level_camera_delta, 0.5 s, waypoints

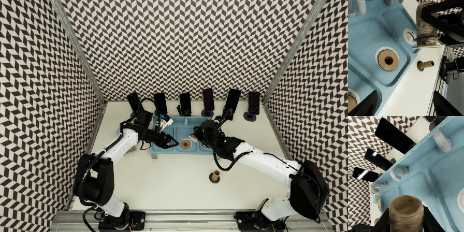R 116 704 475, -28 58 76, 69 67 -25, 38. L -14 721 425, 83 56 7, 47 -61 -64, 73. Camera 892, -1 78 63, 100 1 0

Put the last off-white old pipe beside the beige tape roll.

R467497497520506514483 L500485501503502486501
